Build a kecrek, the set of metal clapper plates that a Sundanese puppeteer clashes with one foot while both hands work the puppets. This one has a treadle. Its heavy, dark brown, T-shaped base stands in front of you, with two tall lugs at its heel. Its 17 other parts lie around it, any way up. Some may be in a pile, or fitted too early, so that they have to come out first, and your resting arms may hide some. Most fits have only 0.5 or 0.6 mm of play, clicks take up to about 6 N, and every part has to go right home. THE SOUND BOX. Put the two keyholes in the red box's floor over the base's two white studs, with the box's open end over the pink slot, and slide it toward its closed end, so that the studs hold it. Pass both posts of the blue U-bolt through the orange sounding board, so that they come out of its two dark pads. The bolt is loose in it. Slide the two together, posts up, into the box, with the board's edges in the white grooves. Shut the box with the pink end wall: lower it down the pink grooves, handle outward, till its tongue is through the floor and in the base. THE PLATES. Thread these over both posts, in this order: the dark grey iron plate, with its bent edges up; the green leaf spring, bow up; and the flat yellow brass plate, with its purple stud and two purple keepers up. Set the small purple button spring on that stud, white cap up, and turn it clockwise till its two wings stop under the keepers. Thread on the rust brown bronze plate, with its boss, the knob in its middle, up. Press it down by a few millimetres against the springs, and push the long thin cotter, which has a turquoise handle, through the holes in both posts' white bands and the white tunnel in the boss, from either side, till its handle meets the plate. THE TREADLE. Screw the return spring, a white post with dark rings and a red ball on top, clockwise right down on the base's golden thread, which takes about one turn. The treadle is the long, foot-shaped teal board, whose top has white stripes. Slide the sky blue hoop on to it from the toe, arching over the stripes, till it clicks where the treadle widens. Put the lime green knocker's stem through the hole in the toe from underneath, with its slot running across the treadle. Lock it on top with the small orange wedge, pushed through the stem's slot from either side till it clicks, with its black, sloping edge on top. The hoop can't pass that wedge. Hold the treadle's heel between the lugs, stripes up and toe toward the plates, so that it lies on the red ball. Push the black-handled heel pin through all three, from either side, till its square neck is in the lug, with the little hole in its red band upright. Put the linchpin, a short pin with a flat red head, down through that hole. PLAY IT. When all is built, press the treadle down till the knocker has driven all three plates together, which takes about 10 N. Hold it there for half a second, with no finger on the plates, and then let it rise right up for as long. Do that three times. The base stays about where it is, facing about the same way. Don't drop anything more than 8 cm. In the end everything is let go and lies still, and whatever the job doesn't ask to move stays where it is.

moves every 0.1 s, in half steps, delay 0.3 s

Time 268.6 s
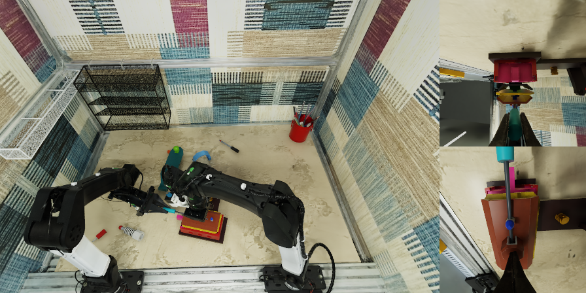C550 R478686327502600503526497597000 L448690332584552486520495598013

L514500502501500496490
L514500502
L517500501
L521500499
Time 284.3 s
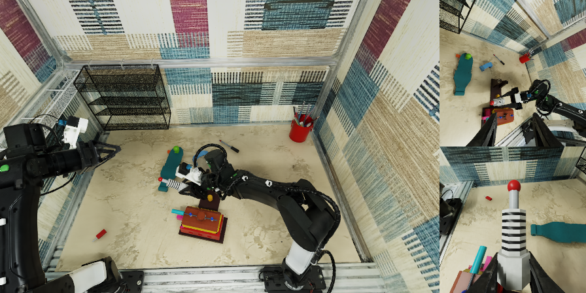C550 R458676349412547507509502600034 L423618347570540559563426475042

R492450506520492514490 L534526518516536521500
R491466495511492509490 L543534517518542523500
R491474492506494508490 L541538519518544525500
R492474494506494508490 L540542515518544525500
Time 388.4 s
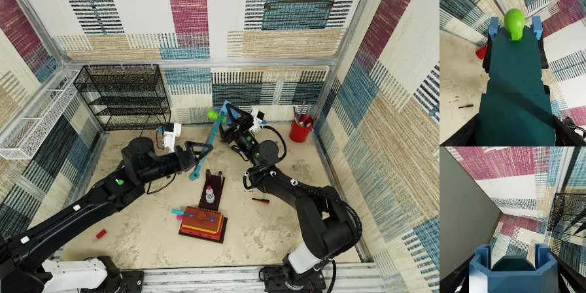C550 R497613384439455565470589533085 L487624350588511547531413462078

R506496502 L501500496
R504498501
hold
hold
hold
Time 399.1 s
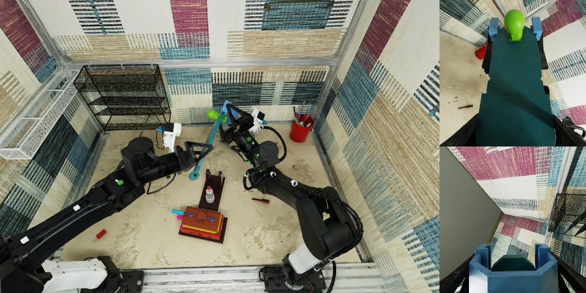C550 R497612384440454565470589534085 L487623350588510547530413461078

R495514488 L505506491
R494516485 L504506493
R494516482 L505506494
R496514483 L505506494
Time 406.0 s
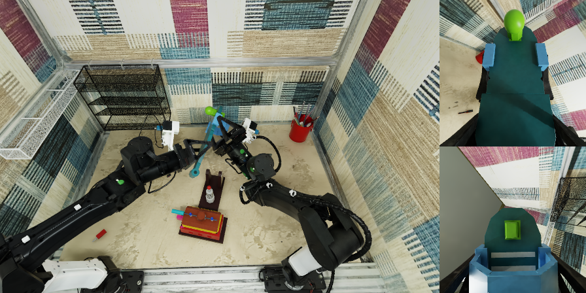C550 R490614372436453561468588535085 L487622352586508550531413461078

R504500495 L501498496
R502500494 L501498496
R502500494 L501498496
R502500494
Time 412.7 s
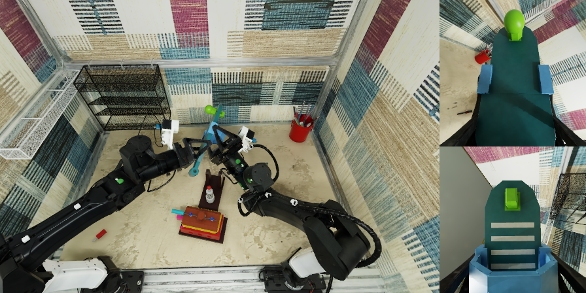C550 R487616365437453562470588536085 L486621353587507550530413460078

R517494520497512503500 L503512490495508503490
R519496521496512505500 L505512488495508503490
R534510500496510505500 L503512490496508505490
R548526477497510503500 L503512490497508503490
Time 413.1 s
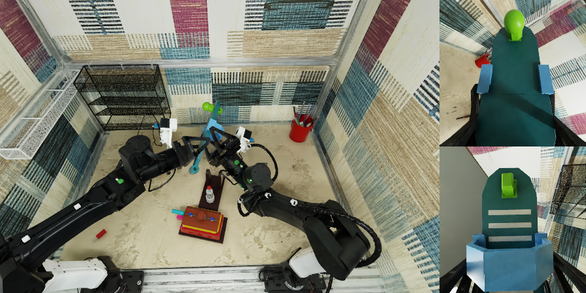C550 R485616363433454558470588535092 L486620354585505553530414460078

R551532470497508503500 L502512491497506503490
R556546474497512497500 L501508496
R555556481498516493500 L497504500
R558560481498518490500 L496504502
R551568504497524479500
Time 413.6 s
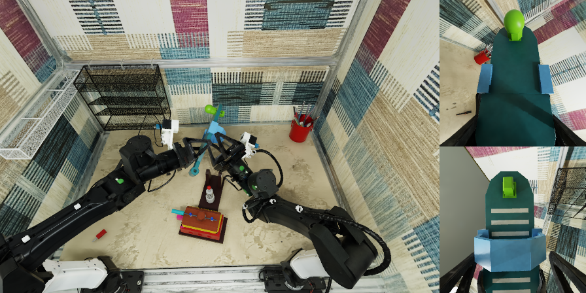C550 R489620360434455560471589535092 L487621353587506550529413460078

R546562523499530473500 L499504502
R534542525501526477500 L499504502
R529550534496526473500 L499506502
R528558544496528468500 L498506499
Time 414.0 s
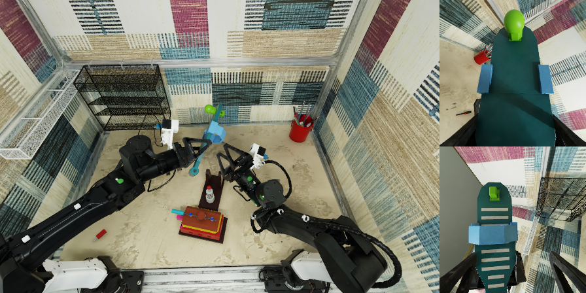C550 R496630358435463567481593533092 L486621353587506550529413460078

R525548539496524473500 L499504502
R524554543494526469460 L499502502
R524558549492526462460 L498498499
R529562556492528457460
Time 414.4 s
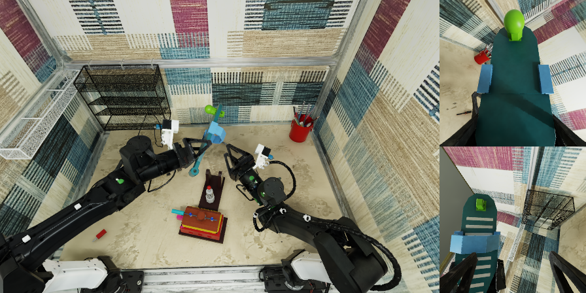C550 R500638364439473575497595532092 L486621353587507550529413460078

R531562560492530454479
R528562554491526451488
R527562551491524448500
R530560546491522445500
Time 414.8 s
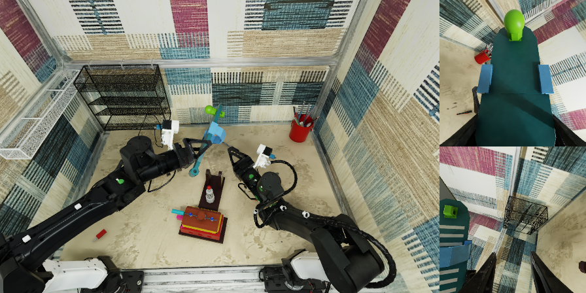C550 R504648371444489582518595526039 L486622353587507550530413460078

R528560541491520445500
R529560534489516444500
R528558532489514444500
R525540523493510458500
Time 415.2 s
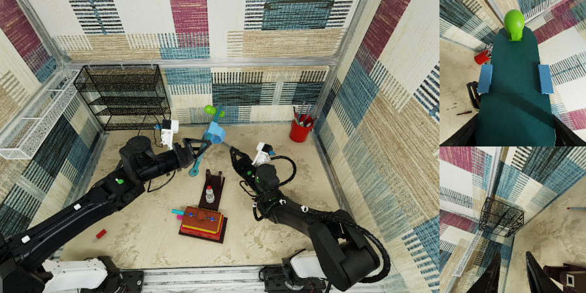C550 R507658377451507587543589517033 L486621353586506550529413460078

R522534518494508461500
R521530515495506465500
R520526517497506466500
R518518515499506473500
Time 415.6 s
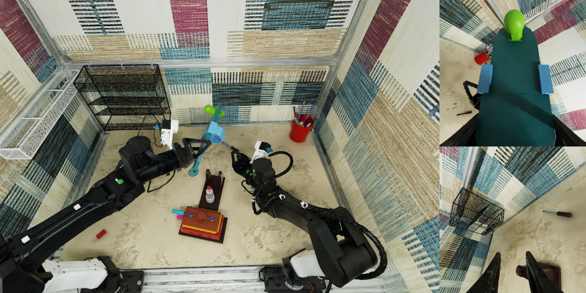C550 R510665381457523587562578510033 L486621353586506550530413460078

R517514511498506475500
R517510511499504476500
R515508513499504476500
R515508513499504476500
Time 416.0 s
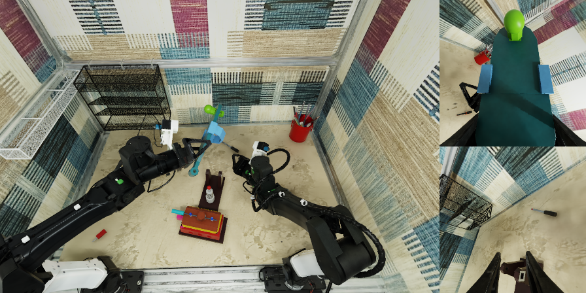C550 R512671381462534586574567506032 L486621353586506550530413460078

R517510511498504477500
R515504510501504483500
R512500510503504490500
R511494512505506494500
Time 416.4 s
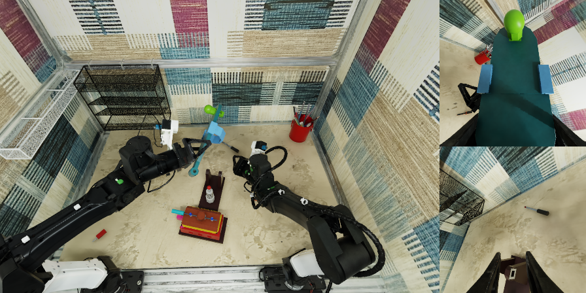C550 R513674381465541584581558505032 L486621353586506550530413460078

R510490513505506497500
R510488513507506498500
R507486514507506498500
R507486511507504501500
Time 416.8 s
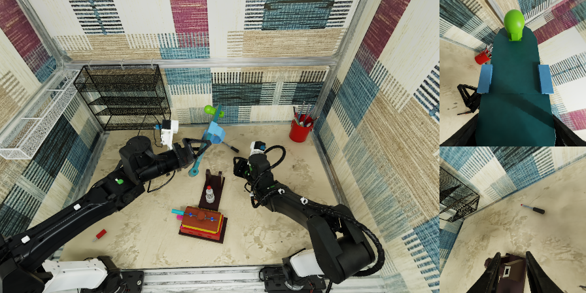C550 R513676381467544583584554505032 L486621353586507550530413460078

R505486509507504501500
R502488507506502502500
R499490504
R499494502
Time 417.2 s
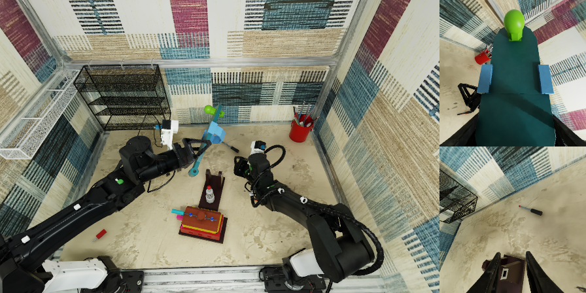C550 R514676382469544584585553504032 L486621353586507550530413460078

hold
hold
R503512497494496485500
R504526495489494470500
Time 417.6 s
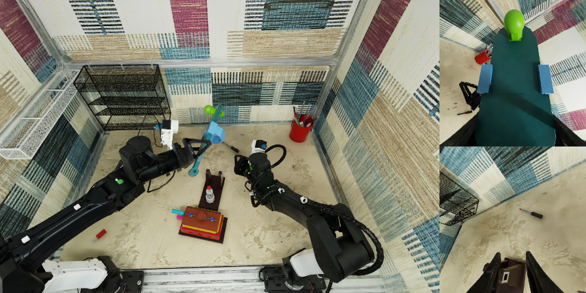C550 R515674383470542585585553504032 L486621353586507550530413460078

R508536491482490456500
R514550483478490448500
R520558475474486444500
R522564471472484443500
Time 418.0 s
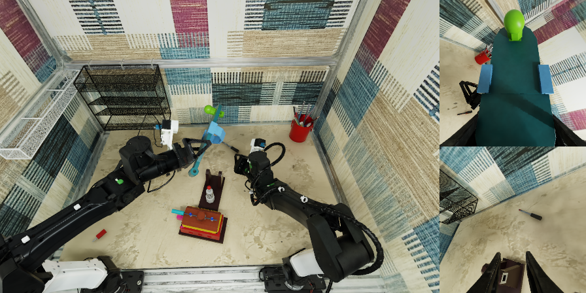C550 R515673383470543585587550505032 L486621353586507550530413460078

R521562468471482442500
R522560464471480442500
R522556461469478443500
R523554457468478445500
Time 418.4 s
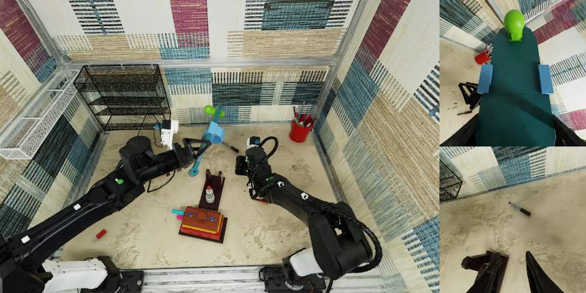C550 R517677383478556580596526508032 L486621353586507550530413460078

R523550454467476446500
R524550452467474446500
R525548451465472448500
R529546449464470449500
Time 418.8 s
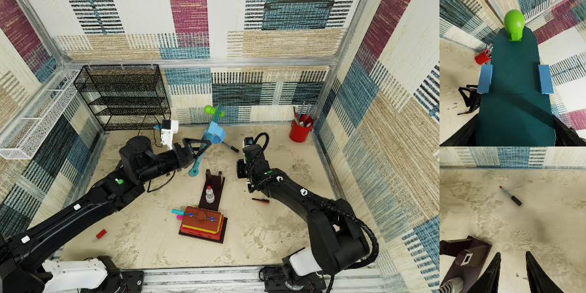C550 R520682380487568572599503515032 L486621353586507550530413460078

R531544448463468451500
R532542446463468454500
R533540444460468454500
R533538444460466454500
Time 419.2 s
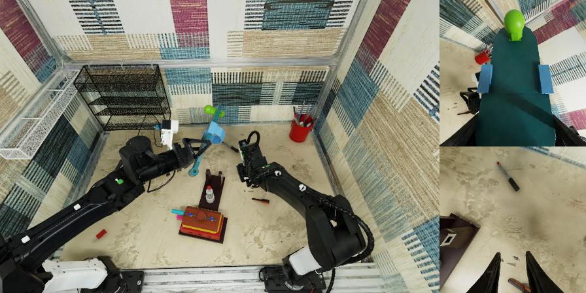C550 R524685377495578562594483528032 L486621353586507550530413460078

R535534443459466455500
R534532440458464457500
R536530439455464460500
R537530437454462462500
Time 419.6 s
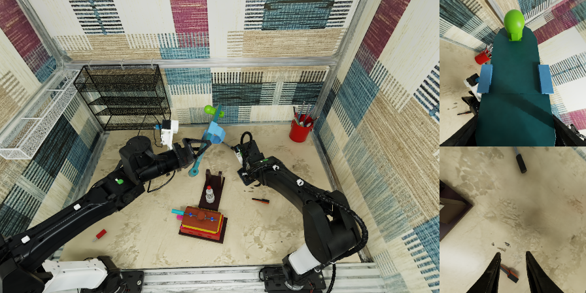C550 R526688373503586551584470546032 L486621353586507550530413460078

R537528437453462466500
R539526434450462466500
R537524434450462469500
R535522433449462471500
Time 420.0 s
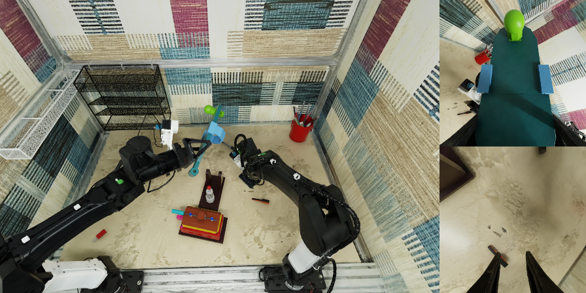C550 R529690369510592539569465564032 L486621353586507550530413460078

R536522431448460472500
R538522430445460472500
R540528427442460475500
R542532428443460478500
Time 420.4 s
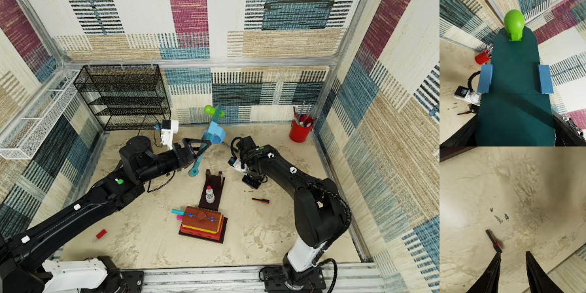C550 R533692365516595526551469580032 L486621353586507550530413460078

R539540434452470483500
R533542442461478488500
R525540448469486490500
R524540447472490493500
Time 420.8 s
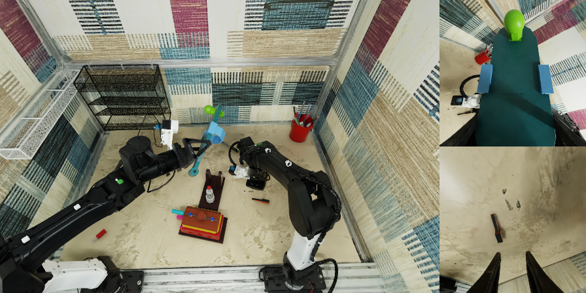C550 R537696361522597511533482593032 L486621353586507550530413460078

R522540448475494492500
R521536453477496494500
R519534456477496494500
R519532456477496494500
